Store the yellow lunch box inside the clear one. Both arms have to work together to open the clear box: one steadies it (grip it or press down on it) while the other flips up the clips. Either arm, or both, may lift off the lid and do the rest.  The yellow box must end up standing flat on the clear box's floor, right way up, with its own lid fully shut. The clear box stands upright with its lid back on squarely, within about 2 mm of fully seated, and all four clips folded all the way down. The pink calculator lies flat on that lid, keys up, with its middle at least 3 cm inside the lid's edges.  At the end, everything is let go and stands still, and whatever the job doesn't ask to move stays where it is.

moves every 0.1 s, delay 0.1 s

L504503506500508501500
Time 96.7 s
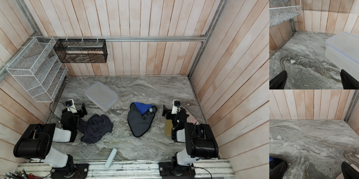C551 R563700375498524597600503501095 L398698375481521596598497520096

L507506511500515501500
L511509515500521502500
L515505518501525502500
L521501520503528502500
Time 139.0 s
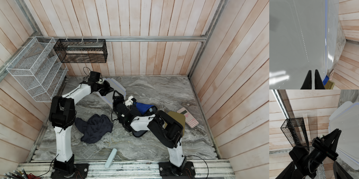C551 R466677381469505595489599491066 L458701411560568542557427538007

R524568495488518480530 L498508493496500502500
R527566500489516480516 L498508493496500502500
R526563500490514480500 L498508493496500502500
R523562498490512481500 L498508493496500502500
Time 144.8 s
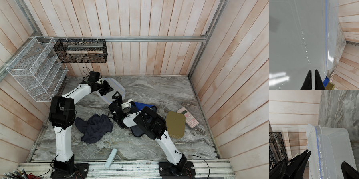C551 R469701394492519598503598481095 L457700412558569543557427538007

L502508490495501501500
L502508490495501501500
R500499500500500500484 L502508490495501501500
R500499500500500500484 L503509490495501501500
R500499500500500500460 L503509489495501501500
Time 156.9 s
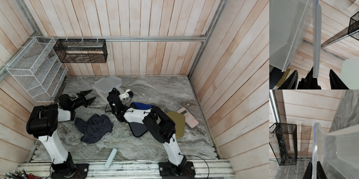C551 R465677395483515597511598487006 L426690394573506568473411537057

L521501524502496502500
L523503522
L518504519499497500500
L514504517499497500500
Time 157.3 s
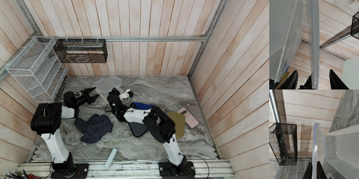C551 R465677395483515597511598487006 L432689400573505569475410534057

L509504511498497499500
L509504509
L509503508
L510503509
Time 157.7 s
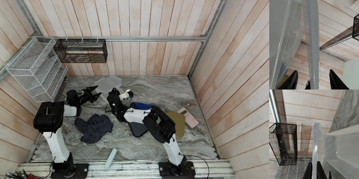C551 R465677395483515597511598487006 L435689403572506570474409533057

L510504508
L510504508498499499500
L510504508
L509503506
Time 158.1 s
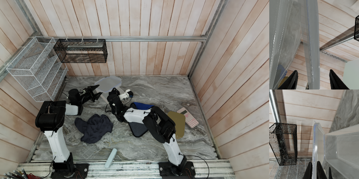C551 R465677395483515597511598487006 L437690406571506570475409533057

L507503504498500499460
L505503502498500499460
L504504502498499499461
L504504501498499499481
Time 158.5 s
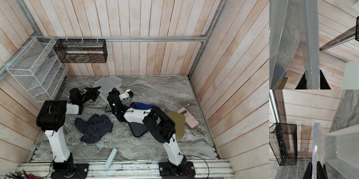C551 R465678395483515597511598487006 L438690407572506570475409534014

L504502501499499499492
L504503500499500499492
L504503500499500499492
L503503500
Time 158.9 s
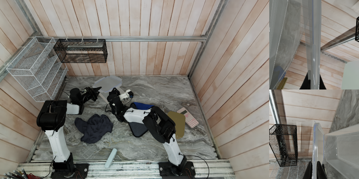C551 R465678395484515598510599486006 L438690407571505570474410534009

L502503499
L502502499
L501502499
L501502499
L501502499
L501502499
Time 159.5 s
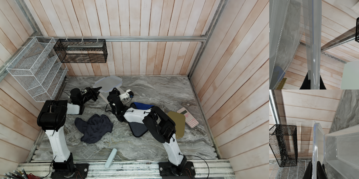C551 R466678396484515598510599486006 L438690407571505570473410534009

L501502499
L501502499
L500502499
L500502499
L500502499
L500502499
R499492499 L500491499
R499484499 L500480498501500501492
R499478499500499500540 L500473498
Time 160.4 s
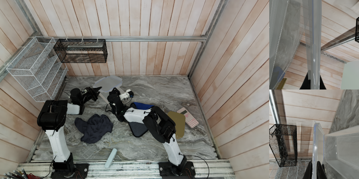C551 R466678396484515598511598486006 L438690407571505571473410534009

R499471499501499500540 L500467498
R500472498500500503540 L500467499
R501481498498501505516 L499466500504501499492
R504491483497501506509 L498467501505501499492
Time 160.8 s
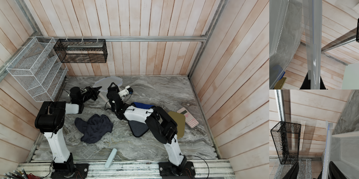C551 R465670396483514598517598489054 L439688407571509570474411537009

R507496468496502506500 L498467500506500499492
R509498457496502506500 L498466500506500498492
R520501458494503507500 L495457495509501504492
R532508465492505507500 L491447490512502510492
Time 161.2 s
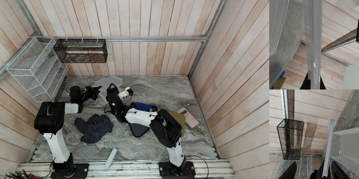C551 R465666387480514597518598490059 L439687407571511570475411539009

R538513475490506506500 L490443488513503513492
R542515481489507507500 L488447481514503513492
R545518485488506507500 L483457475514502512492
R550522487486506506500 L479469469512502511492
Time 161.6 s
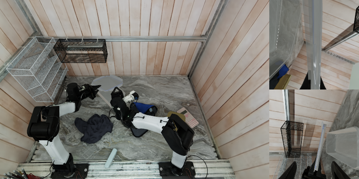C551 R474664379481518597518597486059 L439679402571516568487408536009

R540522491487505506500 L482477473510501508492
R539522490487505507500 L483479469509502507492
R538525485486504506500 L483478464510502506492
R544528482485505505500 L480477457511502506492
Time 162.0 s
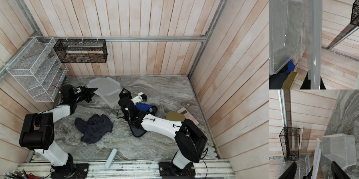C551 R486665375483524596517596479059 L434679393570521568495406534009

R536523486487505506500 L483473467512502505492
R536523486487505506500 L484474468512502505492
R538527484486505506500 L484477465512503505492
R545529481484505505500 L481481457511502506492
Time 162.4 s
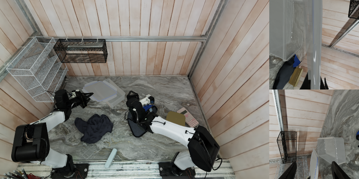C551 R497666372484531594516595472059 L429678382569523568501405532009

R537525484486505506500 L485479466511502505492
R536525484486505505500 L487479467511503506492
R538529482485505505500 L487482465510504506493
R545532480483505504500 L483486458509503507492
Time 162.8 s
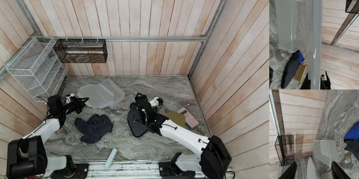C551 R508667368484537592515593465059 L424677372568524569506404528009

R535527483485505505500 L488485467508503505493
R533527482485505505500 L489486465508504505492
R533530480484504504500 L489489462507504506493
R541533478483505503500 L484490455508503506493
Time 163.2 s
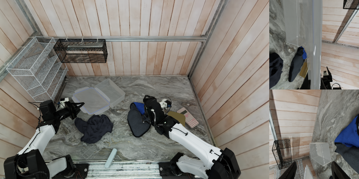C551 R519669364485543589515590459059 L419676362567526570511404525009

R532528482486505503500 L491489465507504505493
R530529481485504503500 L499491477506505502493
R532532479484504503500 L505493488505505500493
R536532478484505504500 L504489493506504500493
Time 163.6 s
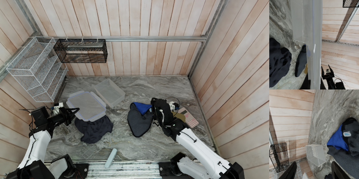C551 R530670360487549586514587453059 L415676353565529570516404524009

R539531475484505504500 L502487496507503500493
R537532474484503504500 L502486497507503500493
R529532476484502504500 L501487498506502500493
R528533475484502504500 L499490499505501501493
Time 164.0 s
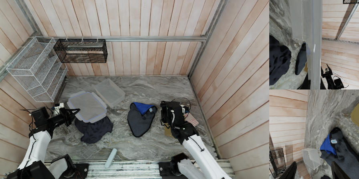C551 R543673355490554583513584447059 L416675352568527569516404522009

R528533474484501505500 L498493500504500501493
R522531477486502506500 L498495501
R524528476486502506500 L499497502
R523526475486500506500 L499498502
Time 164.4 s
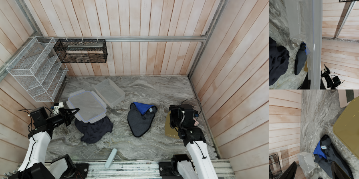C551 R554676350492560580514580441059 L416673351568525569517403519009

R520524478487502507500
R519526476487501507500
R516527474488499508500
R519529470488501509500
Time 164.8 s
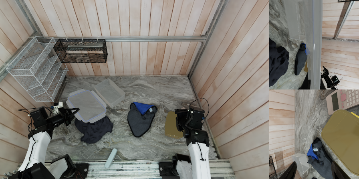C551 R564680345494565575515575436059 L416673352568524569517403518009

R515531467489501509500
R501534466491499510500
R495535466492499511500
R490528474493500511500
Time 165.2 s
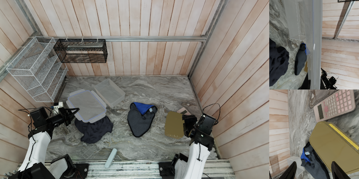C551 R573685337496569572516572432059 L416673352568524569517403518009

R489525477494501511500
R488524479495501511500
R490525477495503512500
R490521482494504512500
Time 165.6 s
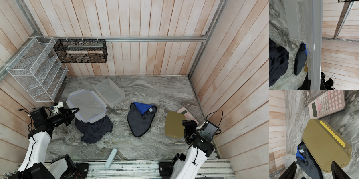C551 R573689331495569572519572433059 L416673352568524569517403518009

R488519485495503513500
R488518487495503513500
R489518486495504513500
R490517486496505513500
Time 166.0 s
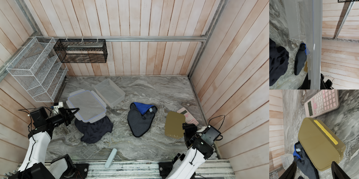C551 R573691328495570572520571433059 L416673352568524569517403518009

R489517486496505513500
R489517487496505513500
R488516488496504513500
R488513491496505514500
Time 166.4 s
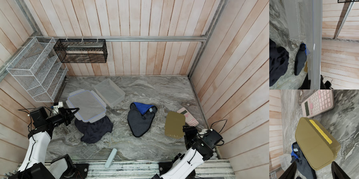C551 R573693325496570571521571432059 L416673352568525569517403518009

R488512493496505514500
R488511495497505514500
R489510495497506514500
R489510495497506514500
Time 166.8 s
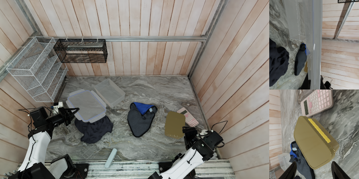C551 R573694325495570571522570433059 L416673352568525569517403518009

R490510495496507514500
R491509496496507513500
R494505498497506511500
R497503499498505508500
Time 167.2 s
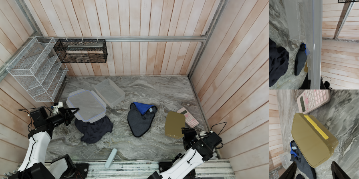C551 R571696323492571570516570431059 L416673352568525569517403518009

R499501500499503505500
R499501500500502503500
hold
hold
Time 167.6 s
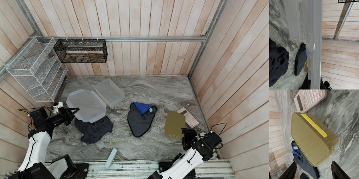C551 R570696323490571570509570429059 L416673352568525569517403518009

hold
hold
R503506501500498498500
R506512501500498498500
R506517500501497498500
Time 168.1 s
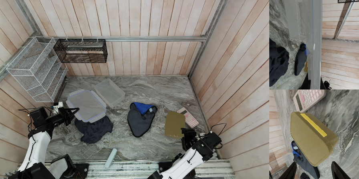C551 R570698323489571569508570429059 L416673352568525569517403518009

R507516500501497497500
R506509501502496495500
R504506503502496495495
R503506503502496495495
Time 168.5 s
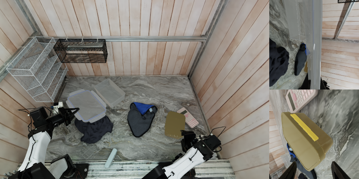C551 R570703322487572568508569428058 L416673352568525569517403518009

R501508502501497496500
R502506502501498497500
R502505504501498497495
R501504505502498497495
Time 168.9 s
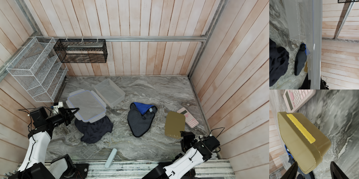C551 R570705322487572568509569428054 L416673352568525569517403518009

R501505505502499497500
R502502504502500497460
R503500504501500497460
R504498503501500497468
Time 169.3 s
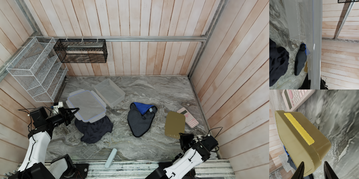C551 R570707323487571569510570429028 L416673352568525569517403518009

R504500502500500497477
R503500501500500497477
R503500501500500497477
R503500500
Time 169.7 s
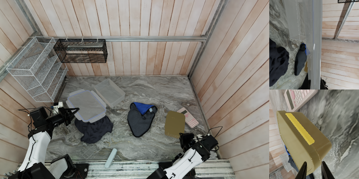C551 R570707324487570570510571430023 L416673352568525569517403518009

R503501499
R503502499
R503502499
R502501499
